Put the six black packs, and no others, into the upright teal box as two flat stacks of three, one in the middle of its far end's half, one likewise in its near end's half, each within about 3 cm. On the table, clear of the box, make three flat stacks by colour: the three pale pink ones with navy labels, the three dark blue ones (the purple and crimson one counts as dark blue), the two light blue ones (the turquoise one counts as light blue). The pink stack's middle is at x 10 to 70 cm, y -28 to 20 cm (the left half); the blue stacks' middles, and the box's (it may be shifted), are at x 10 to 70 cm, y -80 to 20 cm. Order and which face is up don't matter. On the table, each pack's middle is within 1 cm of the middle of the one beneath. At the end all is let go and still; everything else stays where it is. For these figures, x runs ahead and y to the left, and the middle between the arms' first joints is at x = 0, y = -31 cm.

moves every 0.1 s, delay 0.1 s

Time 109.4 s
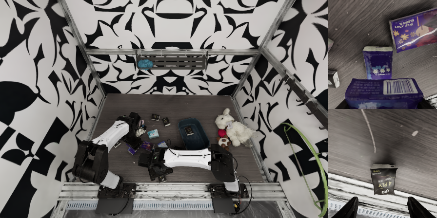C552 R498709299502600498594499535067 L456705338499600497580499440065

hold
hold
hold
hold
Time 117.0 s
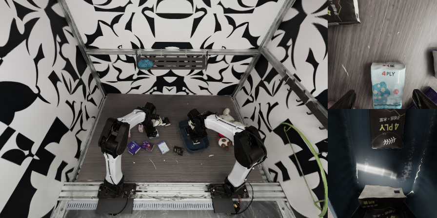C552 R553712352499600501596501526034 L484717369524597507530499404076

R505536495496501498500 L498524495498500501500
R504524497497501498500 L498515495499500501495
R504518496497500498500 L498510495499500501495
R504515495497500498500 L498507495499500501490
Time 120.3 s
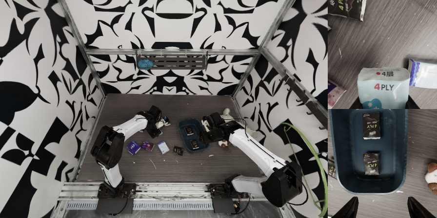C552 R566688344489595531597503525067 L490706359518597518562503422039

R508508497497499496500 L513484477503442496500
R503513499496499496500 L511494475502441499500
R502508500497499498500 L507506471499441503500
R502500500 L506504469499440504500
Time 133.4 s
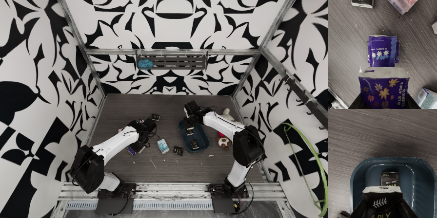C552 R545698376490592539596499526037 L464698334478597514559502581041

R505511497499499500500
R498509500
R498506500
hold
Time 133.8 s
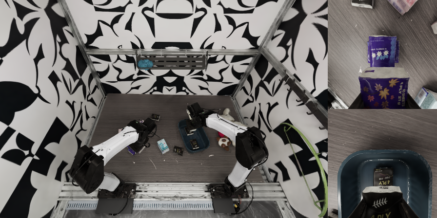C552 R548701375491592537597499526037 L464698334478597514559501581041

R498496500
R498496500
R499496499
R499496499
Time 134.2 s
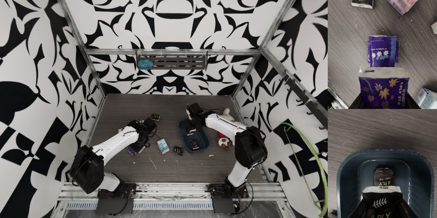C552 R547702375491592537596499526037 L464698334478597514559501581041

R499496499
R499494500
R500494500
R500494500
R500495500
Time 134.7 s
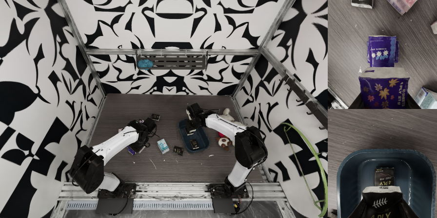C552 R547702374490592537596499527037 L464698334479597514559501581041

R500497500
hold
hold
hold
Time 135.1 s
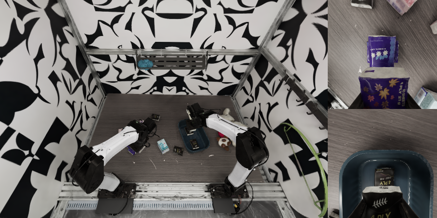C552 R547701374490592538596499527037 L464698335479597514559501581041

R499503507 L496502505
R497505514501500501500 L493504510501500499500
R495515520503500501500 L485508516
R494525526503500502500 L480511520502501498500
R496535520 L480518516
R498540511500500500500 L483524509498503500500
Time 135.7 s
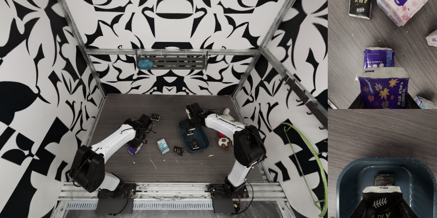C552 R546704379488591541596500527037 L459699340479596517556498583041

R501536502498500499500 L491524501497504501500
R501531499497500498500 L496522496496504501500
R500521501 L499515494497503500500
R500515501 L499510495498502500500
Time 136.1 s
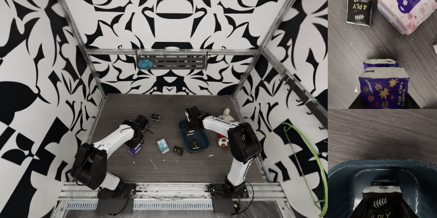C552 R547712379489591540596500527037 L455704342478596515558500581041

R500512501 L500507496
R500512500 L499507495
R501515499 L499507494
R501518499497500499500 L499507494
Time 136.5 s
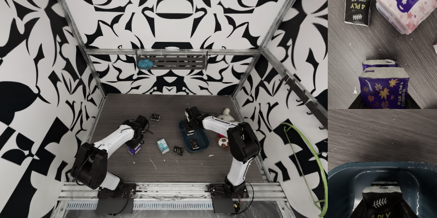C552 R546713379489591540596500527037 L455705342478596516558500581041

R501517498497500499530 L499505495
R501512499498500499530 L500502497
R501509500499500499519 L501501499
R501508500 L501501499
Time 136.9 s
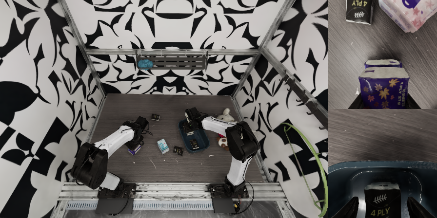C552 R547715379489591540596500527066 L455706341478597514559502581041

R501508499
R501508498
R503486494 L500503500
R505463490 L500505500
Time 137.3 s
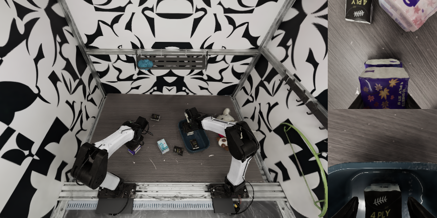C552 R547716379489591539596500527067 L455707340479597514559501581041

R500444476492490499495 L500505500500500500531
R492426468489479499495 L500503500500500500531
R478435454487468496500 L498485497501500499518
R472457437484461491500 L496469492
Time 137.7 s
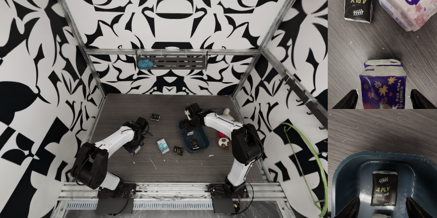C552 R545699375486593533592500539062 L455707340479597514559501581071

R467494420478456485500 L503463504496494494516
R464515415475453481500 L511463520491489489516
R465516426481455481500 L517479544488480483509
R465513437487458483500 L519495555486475479500
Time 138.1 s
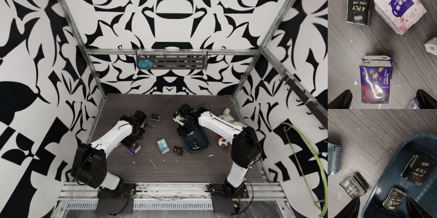C552 R530700353491599508564500577062 L457697348487599510552499585086

R475507453492467487500 L519503563488471477500
R483505467495474490500 L521502569492470475500
R496503482496485493500 L519506565496471477500
R504501492497492494500 L516512560498472478500
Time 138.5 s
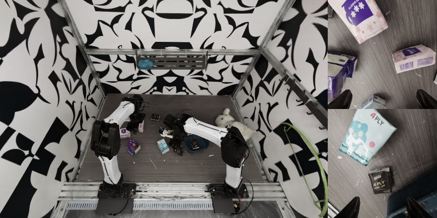C552 R520704340498600500537501593062 L462699373507600501525497597086

R506496497499497496500 L510518536497476484500
R505494498500498497500 L506521522497480488500
R504494499 L505513510498487493500
R505494499 L504506506499492495500
